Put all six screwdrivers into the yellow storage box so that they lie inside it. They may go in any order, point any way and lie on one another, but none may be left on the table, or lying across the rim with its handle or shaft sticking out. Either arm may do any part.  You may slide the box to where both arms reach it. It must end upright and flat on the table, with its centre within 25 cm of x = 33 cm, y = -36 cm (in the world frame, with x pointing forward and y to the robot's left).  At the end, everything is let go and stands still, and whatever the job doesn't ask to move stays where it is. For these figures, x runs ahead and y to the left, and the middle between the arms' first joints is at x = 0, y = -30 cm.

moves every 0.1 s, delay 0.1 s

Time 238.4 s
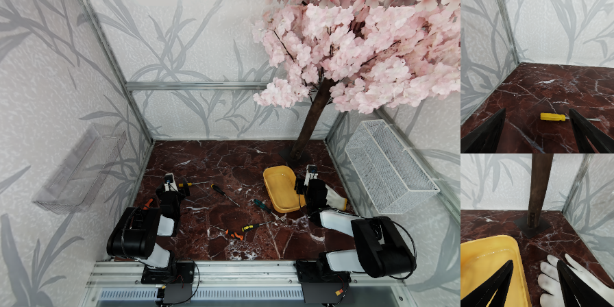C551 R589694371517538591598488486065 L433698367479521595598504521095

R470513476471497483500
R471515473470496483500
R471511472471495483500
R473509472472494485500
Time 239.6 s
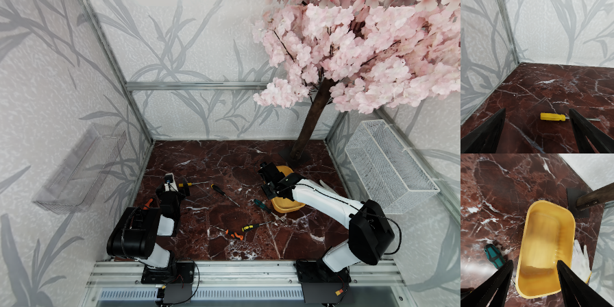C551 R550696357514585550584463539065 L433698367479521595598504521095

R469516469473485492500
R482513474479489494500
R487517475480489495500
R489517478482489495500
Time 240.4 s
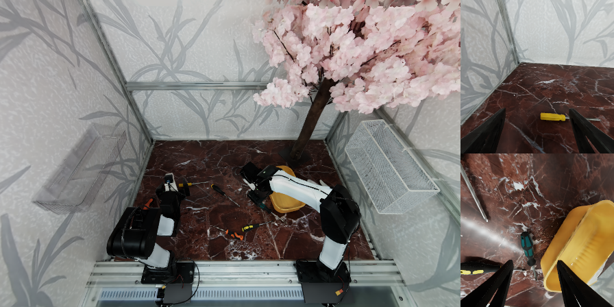C551 R537705349510596524573476564065 L433698367479521595598504521095

R499513490489492497500
R501513491490493497500
R502511492491494498500
R502509493492494498500
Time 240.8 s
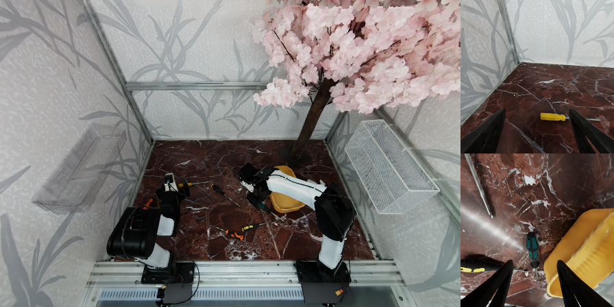C551 R535709348509598518568480570065 L433698367479521595598504521095

R503510494492494498500
R503510495492495498500
R503507495493496498500
R502504496495497498500
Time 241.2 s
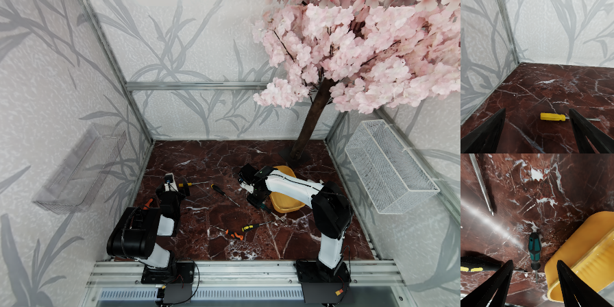C551 R536712347510599514565483574065 L433698367479521595598504521095

R502501496496498498500
R503500497497499498500
R503500497497499498500
R503501496496499498500
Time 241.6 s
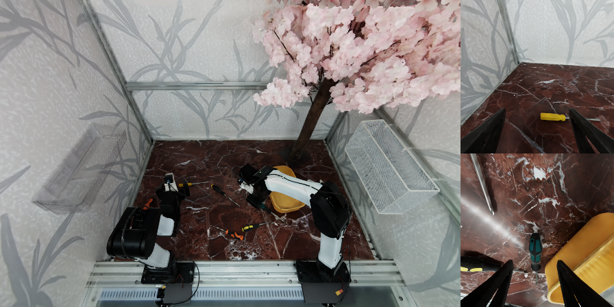C551 R535712348509599514565483574065 L433698367479521595598504521095

R504501496496499498500
R504501496497500498500
R504500497
R502500498
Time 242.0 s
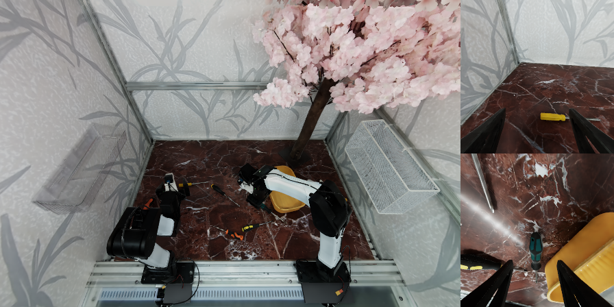C551 R536712347511599511564484575065 L433698367479521595598504521095

hold
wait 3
R501509501
R502517501500500500500
R503522501
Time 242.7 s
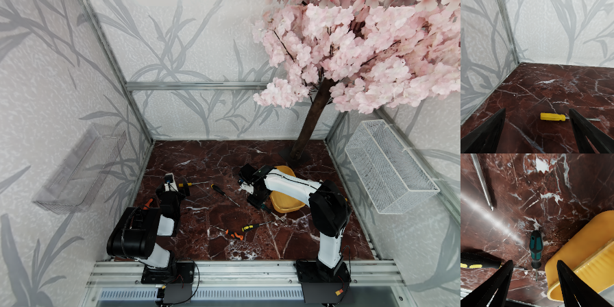C551 R536713347511599511564484575065 L433698367479521595598504521095

R504525500499499500500
R503522500
R501517501
R501514500500499500500
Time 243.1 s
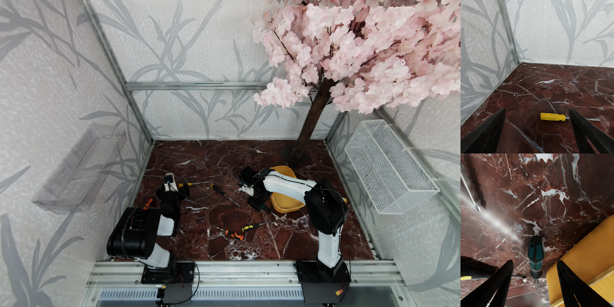C551 R537719347511599510564485575065 L433698367479521595598504521095

R501514499
R502515499
R503515498
R503512498
